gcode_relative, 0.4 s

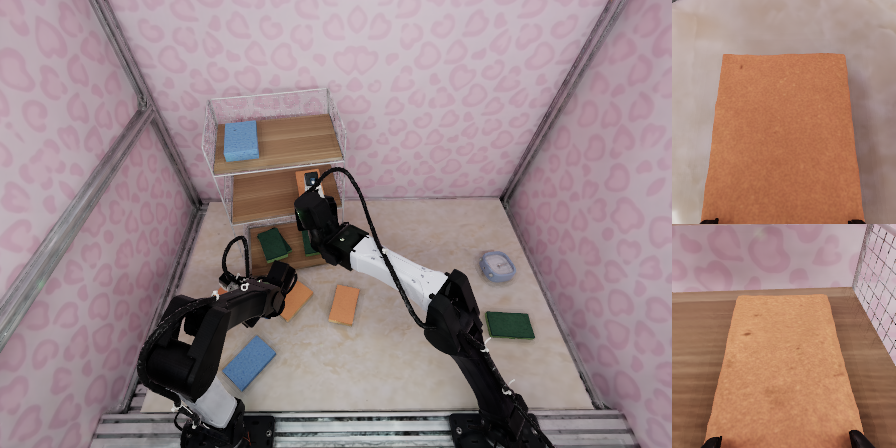R 495 118 266, 94 17 -30, 18 -98 1, 54. L 305 321 47, 35 61 -71, 86 -51 0, 54. Camera -113 57 894, 64 0 -77, -1 -100 -1

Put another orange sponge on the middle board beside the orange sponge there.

T1 G91 G1 X0.7 Y-0.5 Z0.5 A0.0 B0.0 C0.0 S78.4
T2 G91 G1 X0.0 Y0.0 Z0.0 A0.0 B0.0 C0.0 S13.5
